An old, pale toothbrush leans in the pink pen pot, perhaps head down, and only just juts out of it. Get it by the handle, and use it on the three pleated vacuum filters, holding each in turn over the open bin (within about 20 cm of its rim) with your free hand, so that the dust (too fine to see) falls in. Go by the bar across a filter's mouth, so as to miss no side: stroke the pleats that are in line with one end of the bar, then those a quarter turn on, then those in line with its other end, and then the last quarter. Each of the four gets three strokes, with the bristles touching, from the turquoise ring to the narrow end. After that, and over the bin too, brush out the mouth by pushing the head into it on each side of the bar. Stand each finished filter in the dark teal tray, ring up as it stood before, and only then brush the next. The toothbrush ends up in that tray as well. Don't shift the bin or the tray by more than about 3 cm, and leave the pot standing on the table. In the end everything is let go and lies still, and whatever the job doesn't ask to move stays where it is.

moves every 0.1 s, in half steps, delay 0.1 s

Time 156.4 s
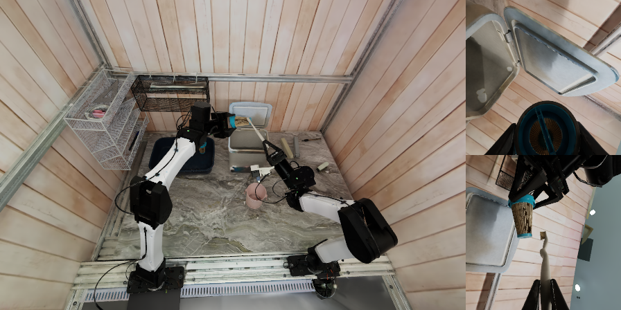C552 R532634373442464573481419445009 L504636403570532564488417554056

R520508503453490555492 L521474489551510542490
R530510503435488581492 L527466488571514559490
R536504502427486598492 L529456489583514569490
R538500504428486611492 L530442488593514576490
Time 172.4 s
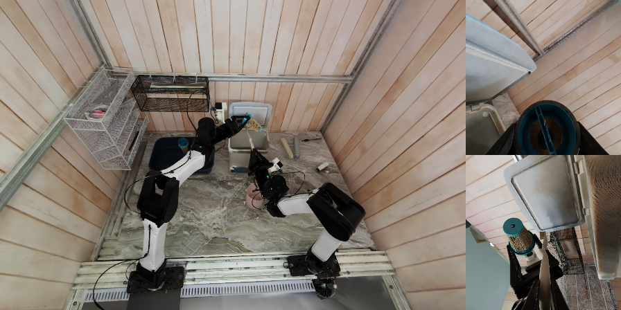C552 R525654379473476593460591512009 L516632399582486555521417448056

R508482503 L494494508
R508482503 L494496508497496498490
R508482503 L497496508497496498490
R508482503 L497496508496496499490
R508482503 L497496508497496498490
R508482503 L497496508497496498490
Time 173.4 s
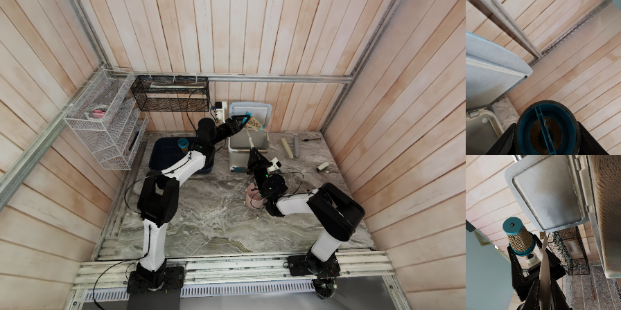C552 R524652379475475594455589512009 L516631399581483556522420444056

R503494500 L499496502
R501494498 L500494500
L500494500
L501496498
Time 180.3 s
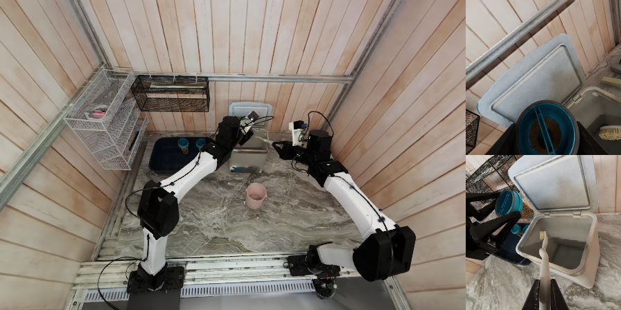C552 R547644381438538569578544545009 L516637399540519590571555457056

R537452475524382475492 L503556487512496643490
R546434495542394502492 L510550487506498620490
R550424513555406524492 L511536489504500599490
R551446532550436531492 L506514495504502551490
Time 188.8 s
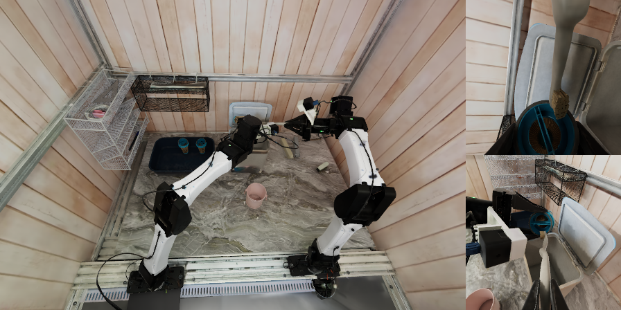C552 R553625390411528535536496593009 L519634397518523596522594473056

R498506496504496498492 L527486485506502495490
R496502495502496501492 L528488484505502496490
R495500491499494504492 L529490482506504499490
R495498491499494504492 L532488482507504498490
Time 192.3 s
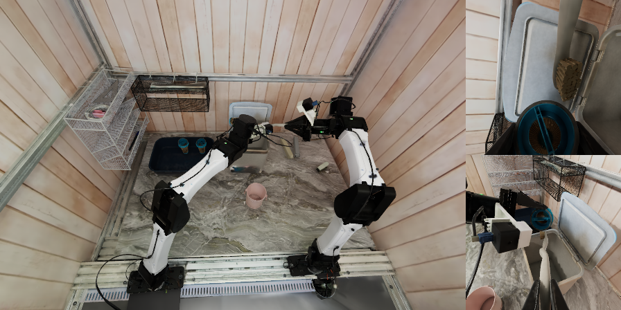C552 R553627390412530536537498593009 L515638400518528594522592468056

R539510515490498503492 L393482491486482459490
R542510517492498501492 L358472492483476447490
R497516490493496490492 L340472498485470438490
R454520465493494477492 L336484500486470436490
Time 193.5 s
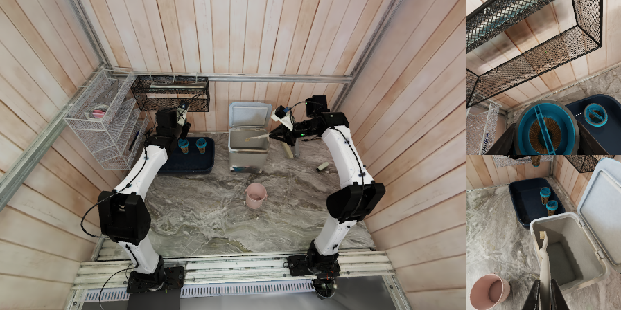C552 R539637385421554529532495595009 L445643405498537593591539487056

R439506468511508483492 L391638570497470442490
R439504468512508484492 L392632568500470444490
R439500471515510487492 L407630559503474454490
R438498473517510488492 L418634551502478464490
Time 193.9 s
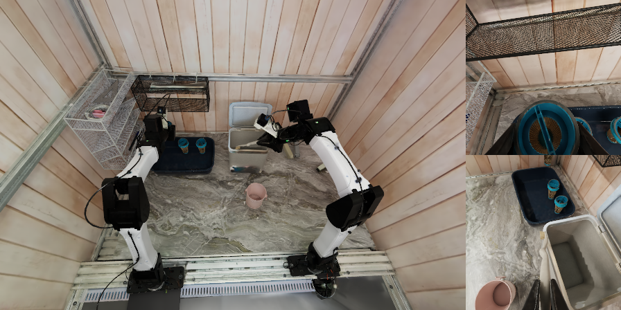C552 R527641379427562529530491595009 L425660414491541591599511505056

R437498474519512489492 L449640537503488480490
R437496474517512491492 L473648525502496491490
R437496474518512493492 L500630513496502499490
R437492477521512496492 L512602507492504501490
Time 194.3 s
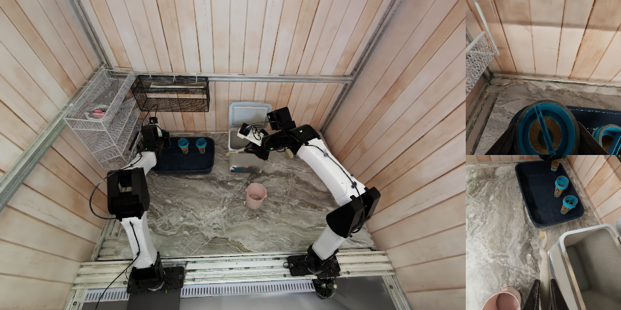C552 R514645372433568531528484595009 L413679418487542590599497516056

R436506478518512496492 L512568507495504504490
R435516480516512495492 L508552509
R443512482514510498492 L505558506
R453504486513508500492 L506572505495502504490
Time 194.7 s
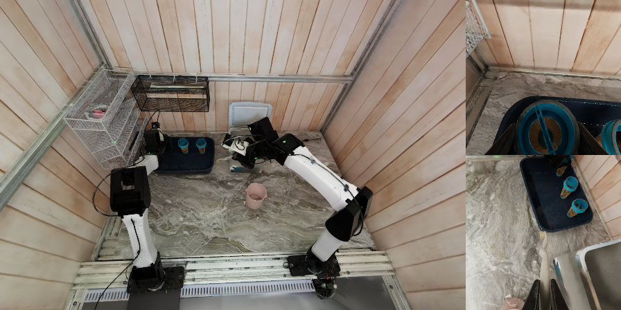C552 R501650365438570535527477594009 L414688418487543589599497516056

R462502491512506501492 L506582502493502502490
R462504491512506501492 L506582502492502501490
R476498495508504503492 L506560502493502502490
R490490497505502506492 L505536504495502504490
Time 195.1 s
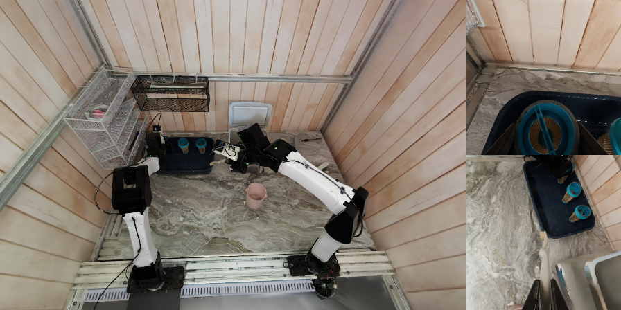C552 R496650362439570538526473593009 L414692418487544589599497516056

R499488504504504508492 L505528504
R498488506502504507492 L506528502
R498488503502504507492 L505528504
R498486503504502508492 L505528504
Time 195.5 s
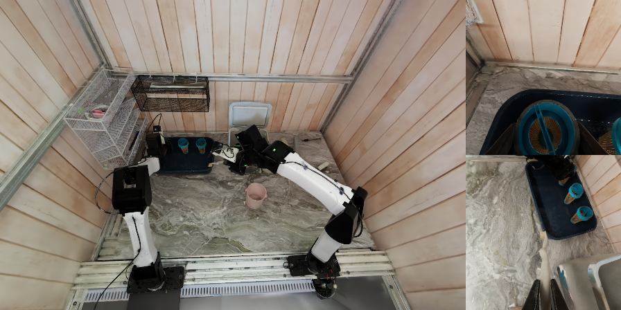C552 R494651360439570537525473593009 L414693418487544589599497516056

R498488503505502506492 L505528504
R499488504505502506492 L508528503
R498486503504502505492 L505528504
R500484503504502505492 L506526502
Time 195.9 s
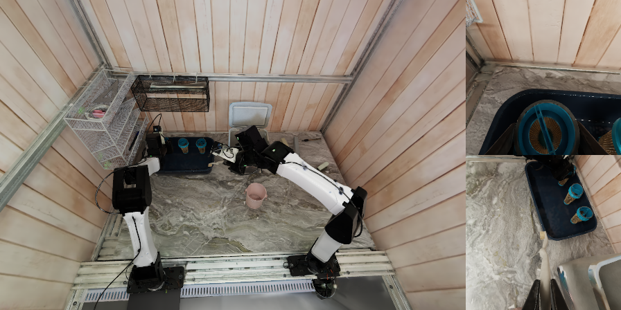C552 R494651361439569538526473593009 L414694419487544589599497516056

R502484501 L506518502
R503486500 L503506502
R503490500 L502504501
R503496500 L500506500
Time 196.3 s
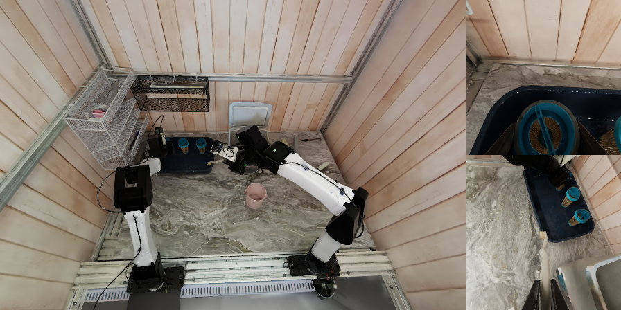C552 R494649361437567539527472592009 L414696419488545589599498514056

L500504500
R500504500 L500504500
R500506500 L498504499
R500504500 L500504500
R500506500 L498504499
R500504500 L498504499
R500504500 L500504497
R500504500 L500504497
R500504500 L500504497
R500504500 L500504497
R500504500 L500504497
R500504500 L500504497
R500504500 L500504497
R500504500 L500504497498500499521
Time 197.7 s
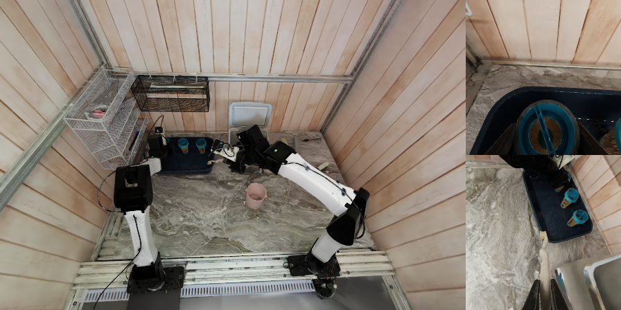C552 R494648361437567540527471592009 L414696419488545589599499514056

R500504500 L500504497498500499521
L500504497498500499518
hold
L500492503
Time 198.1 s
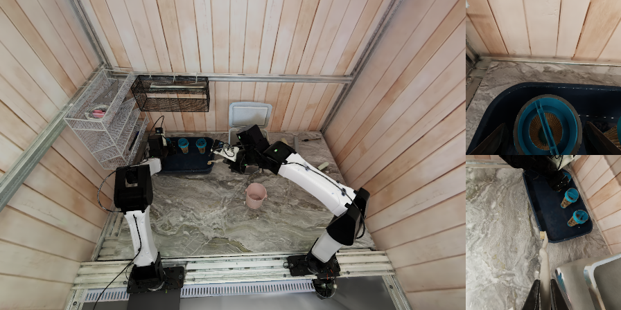C552 R494649361437567540527471592009 L415697419488546588599499514076

L500492503
L502466481
L504440458
L529434409486502479500
L552414376470504460500
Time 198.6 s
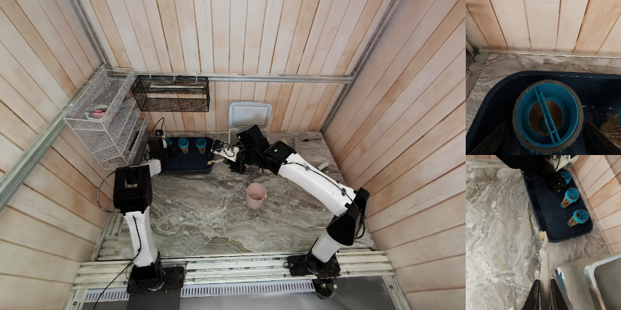C552 R494649361437567539527472592009 L415699414488551585599498515076

L579382351457500424500
L599376334444494396500
L610388324429486385462
L614392322420480384462
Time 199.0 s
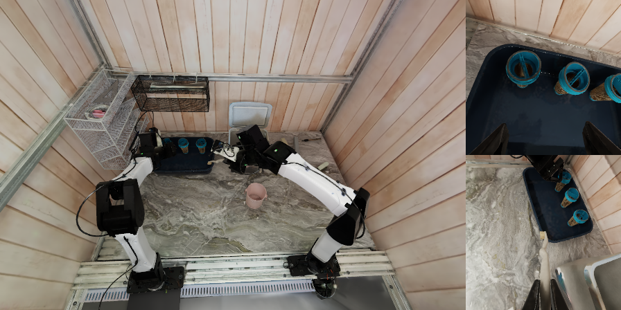C552 R494649361437567539527472592009 L424683398504563578596475515076

L617396328413476390481
L626394329409474395500
L632404351407470398500
L634412368406468403500
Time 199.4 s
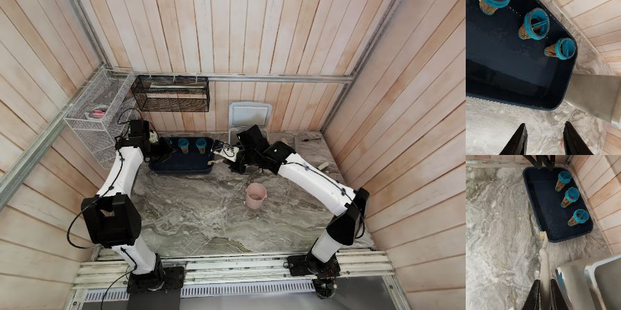C552 R494649361437567539527472592009 L440661378538576553565438543038

L643424393405466407500
L645436412403466410500
L647464434399468425500
L648482445396470438500
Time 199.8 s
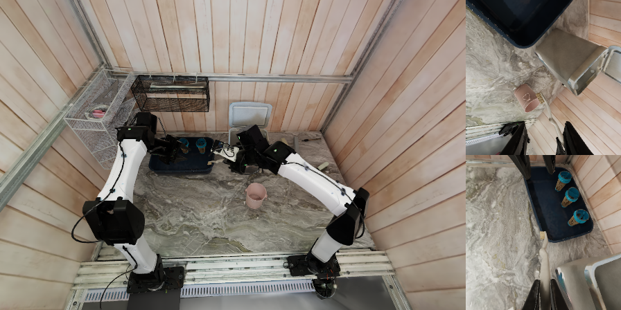C552 R494649361437567539527472592009 L460649367564571531530440574038

L622488460417480457500
L594490466436488471500
L543486480469494484500
L509484489492498494500
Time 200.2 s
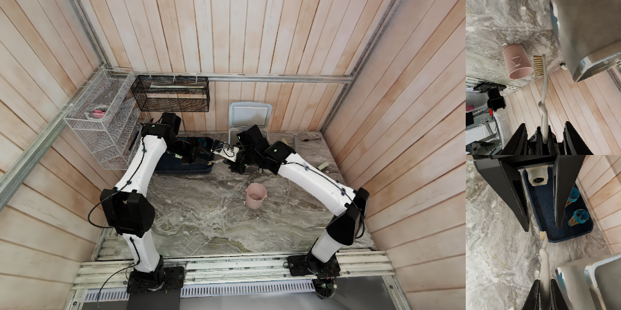C552 R494649361437567539527472592009 L478649364575565512516464592038

L495484491
L494484488
L494484488
L494484488
L494484488
L494484488
L496484489
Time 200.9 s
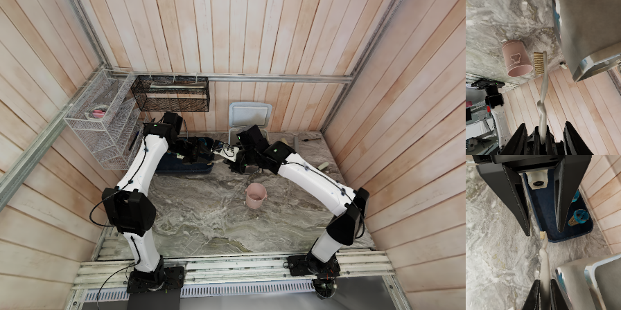C552 R494649361437567539527472592009 L480649364576564511515467593038

L500486490
L503488490
L503488492
L502488494
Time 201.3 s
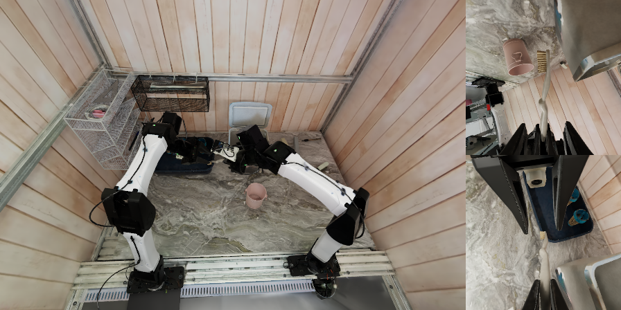C552 R494649361437567539527472592009 L479649364576564510514468594038

L501490496
L500492497
hold
hold
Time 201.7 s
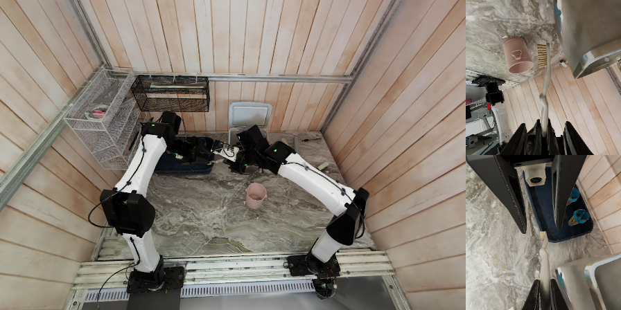C552 R494649361437567539527472592009 L479647363577563510514467593038

hold
hold
L523512513506500499500
L546522523511500499500
L557538518507498498500
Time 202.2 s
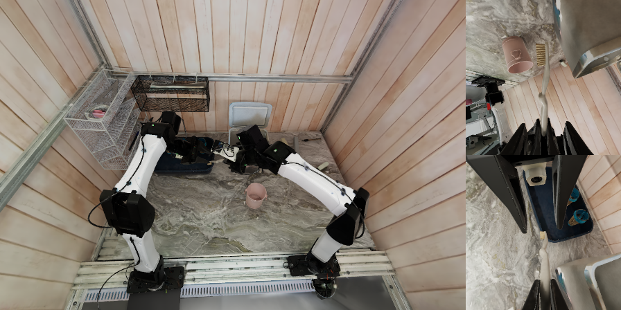C552 R494649361437567539527472592009 L480647363577563511514466593038

L561550512500498500500
L533542510496496502500
L507532508492496504500
L495524509495496504500
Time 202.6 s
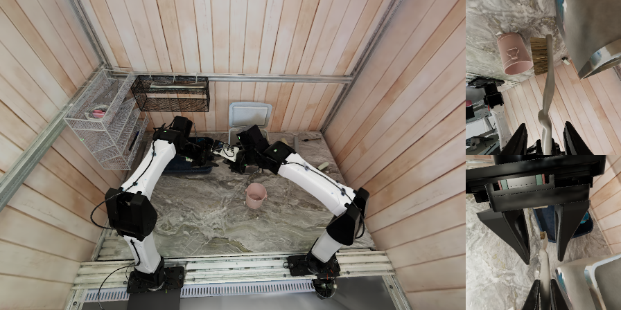C552 R494649361437567539527472592009 L488652363578562509516465592038

L495524506494496505500
L495524506494496505500
L495524506494496505500
L495524506494496505500
L495524506494496505500
L495522506495496504500
L496522505495496504500
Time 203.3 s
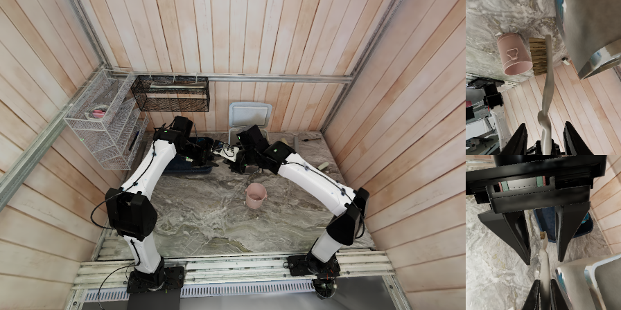C552 R494649361437567539527472592009 L488652363578562509516465592038

L496520505493498502500
L498514506
L501508506
hold
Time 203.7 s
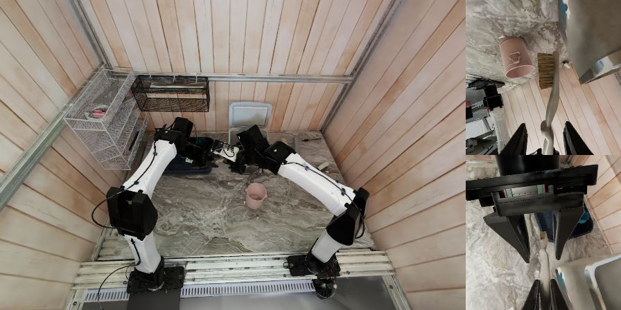C552 R494649361437567539527472592009 L488654363577563509516468593038

L502496501
L500494500
L500494500
L500494500
L501494498
L501496498
hold
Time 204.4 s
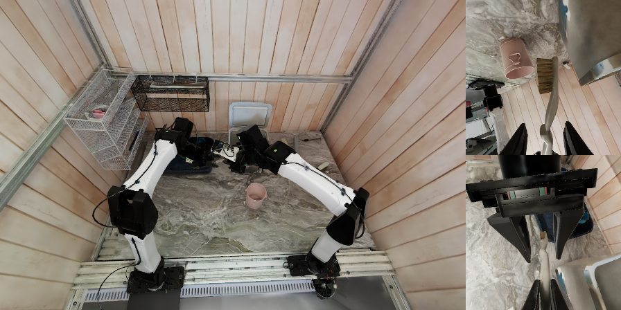C552 R494649361437567539527472592009 L488655363577564508516469594038

hold
L501498498501500498462
L501498498501500498462
L501498498501500498485
L501498498501500498490
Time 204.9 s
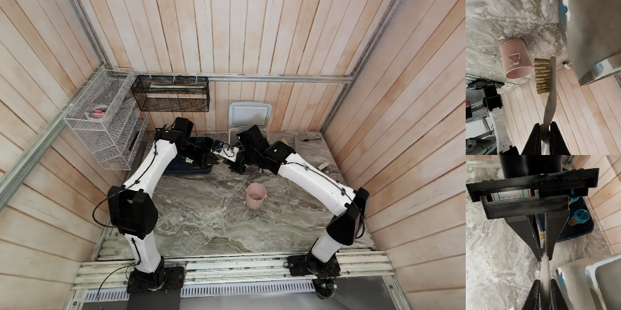C552 R494649361437568539527472592009 L488655364577564509515469594011

L501498498501500498490
L501498498501500498490
R500500500500500500530
R500500500500500500530
R500498500500500500522 L500496497
L500492500
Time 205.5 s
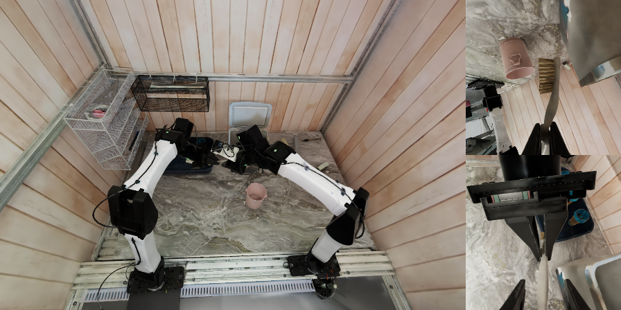C552 R494649361438568539527472592037 L488656364577563508515469594011

L500492500
L501492498
R516472495502502504500 L501492498
R533444490505502506500 L501492498
R562434465499500502500 L481506521503494510490
R586424435494498495500 L462518544502488517490
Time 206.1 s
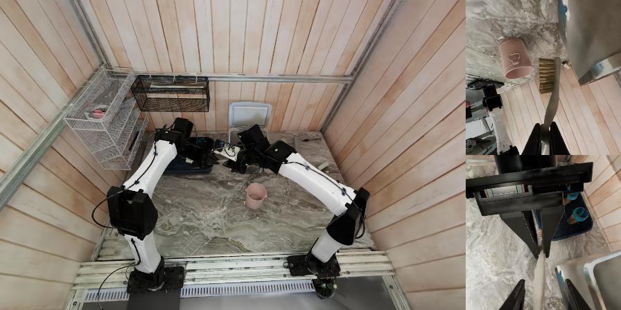C552 R496648361438568540528472592037 L488655363577563509515468594011

R580418432496496499500 L404552585507468553490
R563424440499496502500 L353590619509452587490
R531462466500496500540 L337612637507442599490
R505494484498496499540 L334612637507440596490
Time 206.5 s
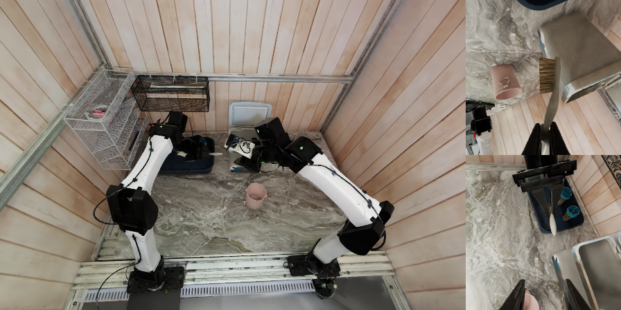C552 R505636355438567541529472591037 L479655373565573522509463592011

R496510492497496498532 L349602634508444584490
R498510493497498498513 L362588634513448575490
R498508493497498498507 L385594624515456562490
R498508493 L404606613515462552490
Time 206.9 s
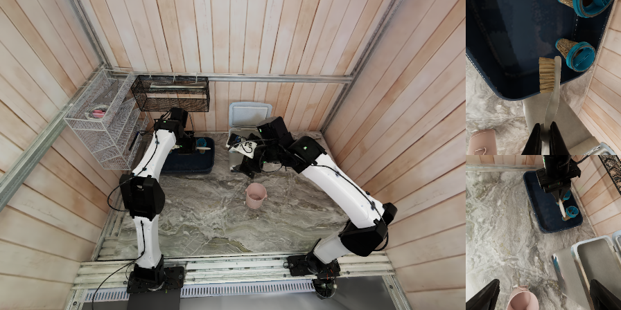C552 R507634354437566541529471591089 L459670394520589540501459591011

R499508494 L430622588510472536490
R499508494 L452636572507480523490
R499506494 L477646546502490514490
R499506494 L495648529500496507490
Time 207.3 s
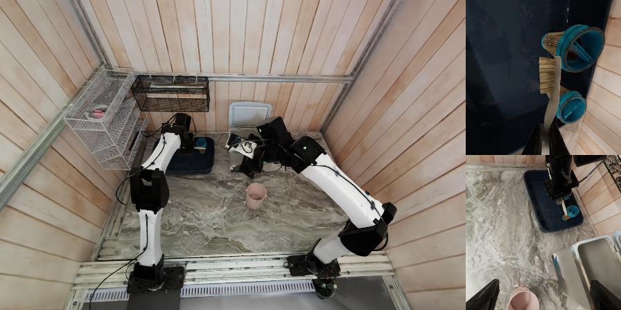C552 R507635354438567541529471591089 L452685405503589545497455589011

R498504496 L497622513497498508490
R498502496 L496598505494498508490
R498502496 L494574508495496506490
L492568507497496508490
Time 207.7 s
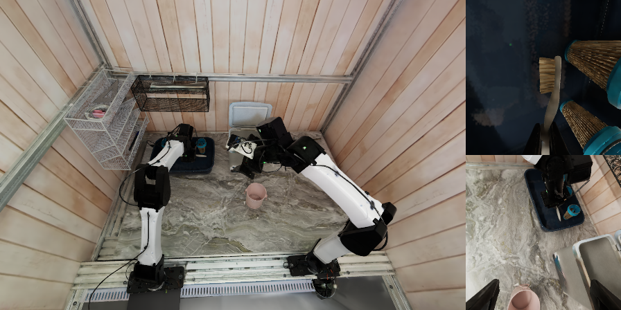C552 R507635354438567540529472592089 L451700406503590543497457590011

L486576505494496508490
L480584500492494507490
L486564499492496507490
L495542496494498508490
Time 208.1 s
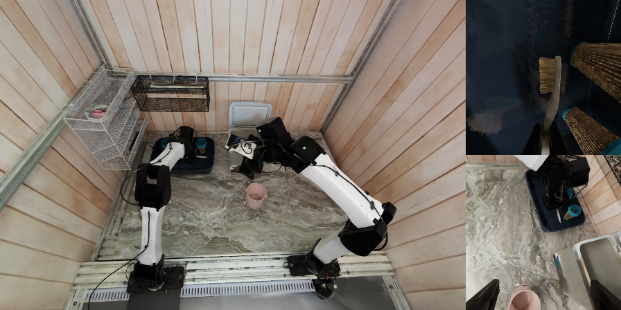C552 R507635354438567540528472592089 L452704406503590544497457590011

L496530499494498508490
L494530498495498506490
L493530500495496506490
L493530500495496506490
L493530500494498508490
L493530500494498508490
L491530498495498506490
L491524498495498506490
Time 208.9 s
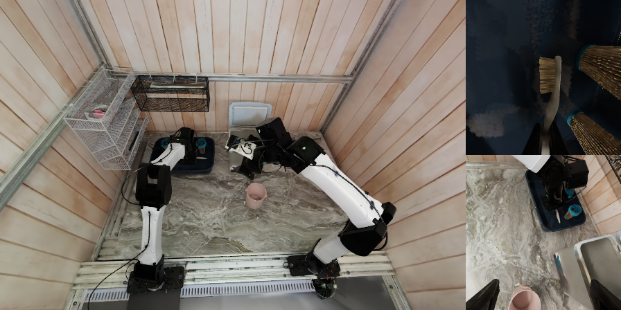C552 R507635354438568539528472592089 L451707406502591542497458591011

L493510500
hold
hold
hold
